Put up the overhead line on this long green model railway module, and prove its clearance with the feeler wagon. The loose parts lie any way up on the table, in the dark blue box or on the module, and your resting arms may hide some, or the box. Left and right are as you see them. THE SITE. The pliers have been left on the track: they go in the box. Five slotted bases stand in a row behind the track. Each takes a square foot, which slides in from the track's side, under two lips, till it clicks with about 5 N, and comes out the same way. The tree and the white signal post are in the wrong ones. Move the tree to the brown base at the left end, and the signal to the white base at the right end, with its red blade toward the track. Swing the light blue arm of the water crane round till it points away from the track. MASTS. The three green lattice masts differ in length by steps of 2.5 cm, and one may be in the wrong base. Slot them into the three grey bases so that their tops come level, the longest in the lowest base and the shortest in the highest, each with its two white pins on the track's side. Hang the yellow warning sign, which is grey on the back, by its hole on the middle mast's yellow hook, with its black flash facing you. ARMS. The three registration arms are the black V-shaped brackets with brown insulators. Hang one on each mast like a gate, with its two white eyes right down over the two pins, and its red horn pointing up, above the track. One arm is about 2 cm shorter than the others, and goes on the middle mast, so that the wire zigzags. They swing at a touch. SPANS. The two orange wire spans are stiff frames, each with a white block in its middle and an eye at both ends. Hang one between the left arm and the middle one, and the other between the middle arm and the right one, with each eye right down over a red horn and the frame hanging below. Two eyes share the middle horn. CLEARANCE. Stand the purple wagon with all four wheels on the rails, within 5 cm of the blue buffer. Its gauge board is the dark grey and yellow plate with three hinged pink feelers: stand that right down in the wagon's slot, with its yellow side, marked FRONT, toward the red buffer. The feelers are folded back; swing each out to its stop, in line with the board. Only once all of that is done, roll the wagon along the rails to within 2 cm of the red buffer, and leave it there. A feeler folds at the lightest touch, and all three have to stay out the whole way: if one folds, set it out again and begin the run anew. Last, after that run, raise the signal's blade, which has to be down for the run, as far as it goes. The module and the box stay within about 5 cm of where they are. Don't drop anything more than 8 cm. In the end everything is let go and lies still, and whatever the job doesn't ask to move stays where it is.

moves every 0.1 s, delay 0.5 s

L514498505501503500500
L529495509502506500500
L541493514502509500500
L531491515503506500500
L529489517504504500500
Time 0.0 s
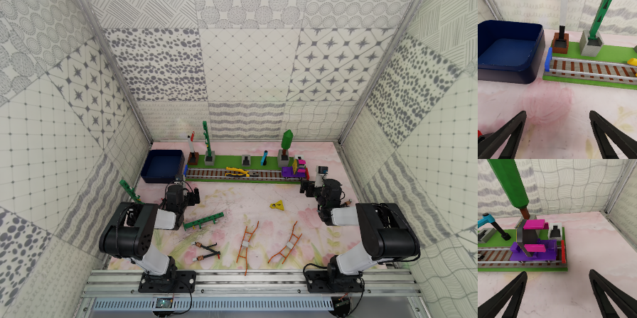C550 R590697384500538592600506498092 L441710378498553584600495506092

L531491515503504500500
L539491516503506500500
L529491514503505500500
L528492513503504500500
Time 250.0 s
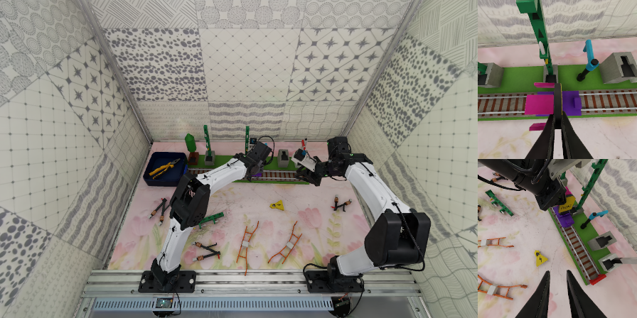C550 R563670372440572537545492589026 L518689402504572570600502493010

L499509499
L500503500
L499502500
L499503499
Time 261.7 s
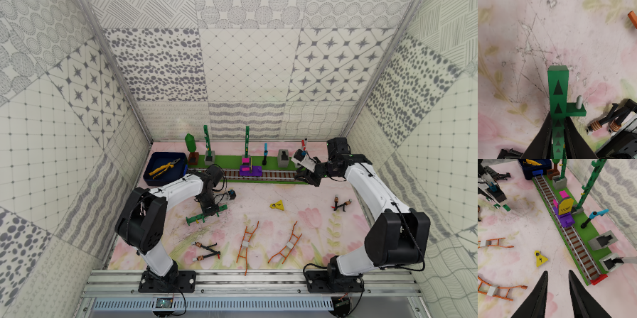C550 R562672371440571536547495588035 L476710348510599497535494407016

R481487509509519513500 L537460528510499476490
R484488509509517512500 L533463526509499478490
R482485509509519514500 L536460528510499477490
R482483512510521515500 L539458529510499475490
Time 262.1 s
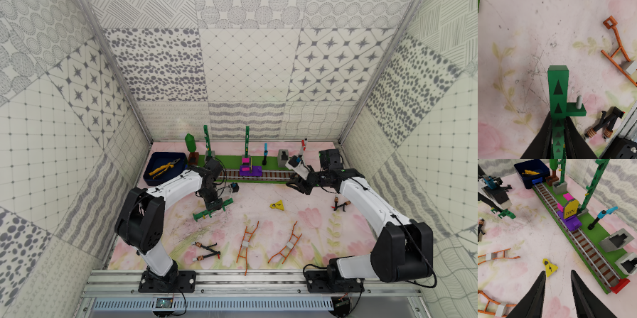C550 R556676367438567541554499584038 L483704351523597499535490407016

R484483510510519514500 L535462527509499478490
R483481510510520515500 L537460528510499477490
R483479512511523517500 L540459529510499476490
R486479512511521516500 L536463526509499478490
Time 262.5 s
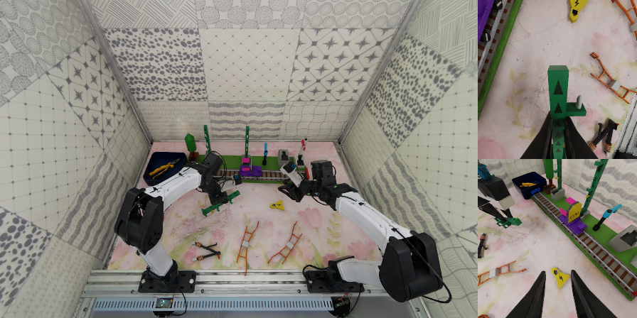C550 R548679364437560548563505577038 L491698356540592503533489406016

R485479510511522517500 L539461528509500476490
R485476512511524519500 L541459530509500475490
R489477513510523517500 L537462527509500477490
R486480510509523519500 L539457528510501476490
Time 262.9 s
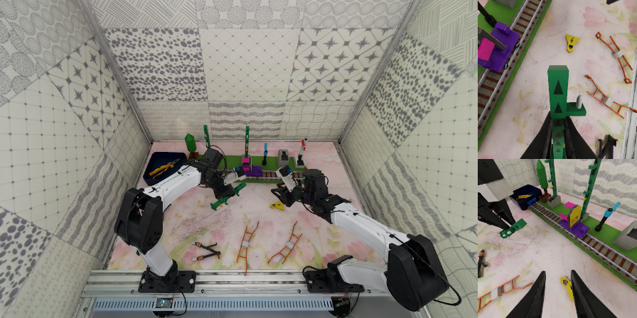C550 R542681362438554557572510569038 L499691361555583507531488406016

R487481511509525520500 L541453527510501474490
R491481510509523518500 L537456524510502477490
R488481508509524520500 L529463518509502482490
R487478509510527523500 L520469512508502488490
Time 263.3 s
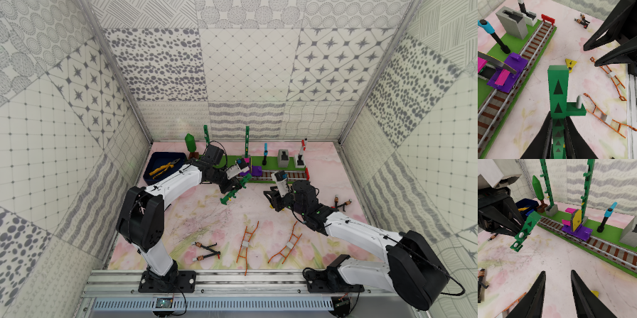C550 R533682359441544568580517558038 L508684367570570512531485406016

R484481507510528524500 L515473509507502491490
R485481504509527524500 L513476508507502493490
R492473508510526524500 L512477508507502493490
R495467516510523523500 L512478508507501494490
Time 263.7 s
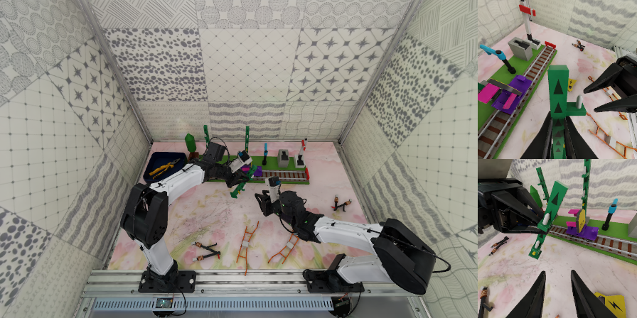C550 R525684358447537577585524547038 L515678373581557516530483406016

R497468519509518520500 L510481506506501495490
R499473518507515516500 L507488504504501496490
R499478515506512513500 L503495502
R498481513505510512500
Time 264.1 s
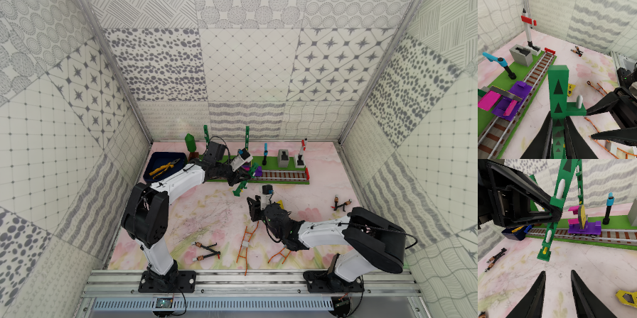C550 R518689355457530585589532533038 L517676374583553516529483406016

R496483511505509511500
R496485511505509510500 L499502500
R497484509505508510500 L499503500
R499483507505507509500 L499503500
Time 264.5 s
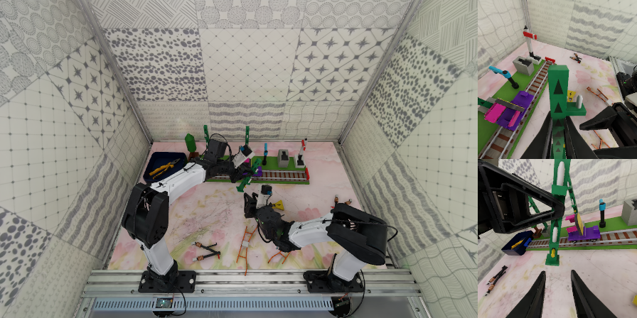C550 R515686358466521592588540524038 L520671375586548518527487405016

R501482505504506508500 L499502500
R501482505504505507500 L499502500
R501483504504505507500
R501484504504505506500
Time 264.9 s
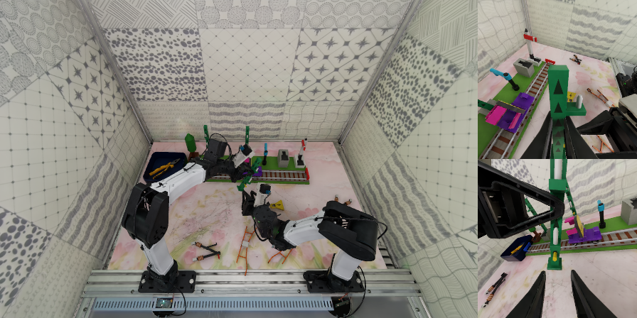C550 R514687360469519593588544520038 L520670376586547518527487405016

R501486503503504506500
R501491502502503504500
R501496501
hold
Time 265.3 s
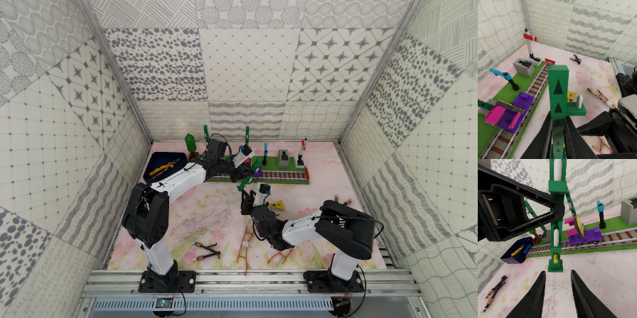C550 R513686361470517594587545519038 L520670376586547518527487405016

hold
hold
hold
R500502508500500498500
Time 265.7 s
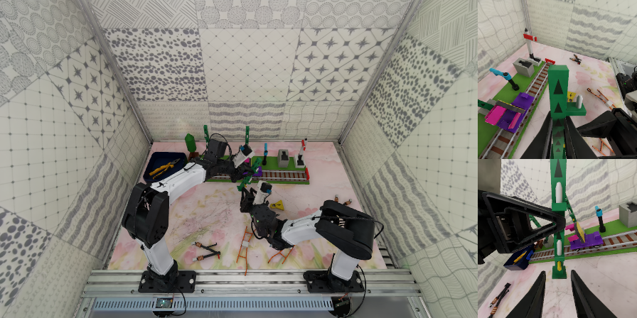C550 R514682362473513596585549517038 L520670376586547518527487405016

R500503515501501498500
R500504514
R499505515
R498503514
R497501512
R497501511
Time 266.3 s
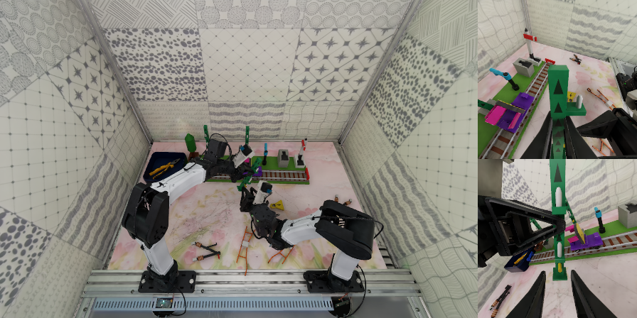C550 R513682362474512596585550517038 L520670376586547518527487405016

R498503510500498498500
R497503510500498497500
R498504511500498497500
R497504511500498497500
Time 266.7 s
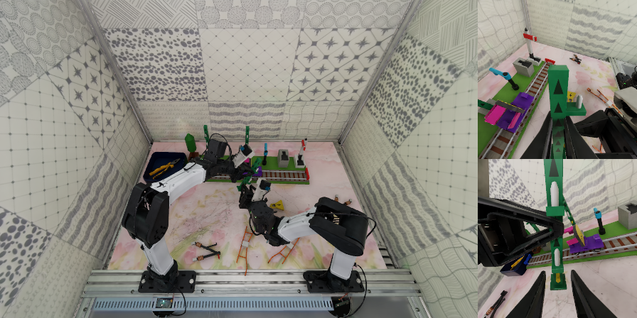C550 R513683366476512596585550515038 L520671376586548518527487405016

R498504508500498497500
R499504507500498497500
R499504506500498497500
R499503506500498497500
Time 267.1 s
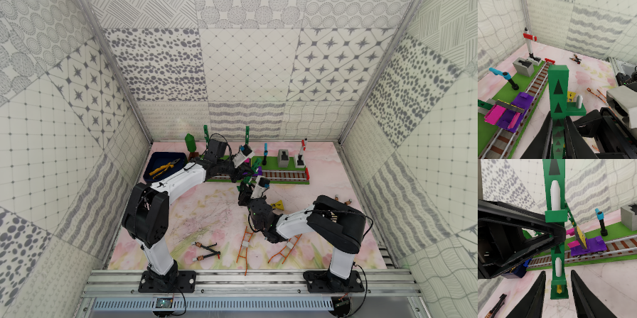C550 R512683369476511596585550515038 L520671376586548518527487405016

R500503505500498497500
R500503503500498497500
R500503503
R500503503
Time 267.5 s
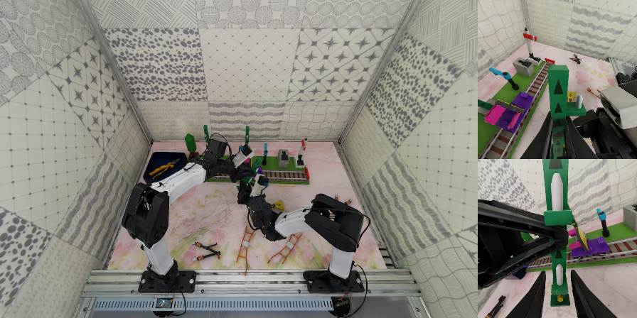C550 R512683371476511596585550515038 L520671376586548518527487405016

R501503503
R501503502
R500503501
R499503500
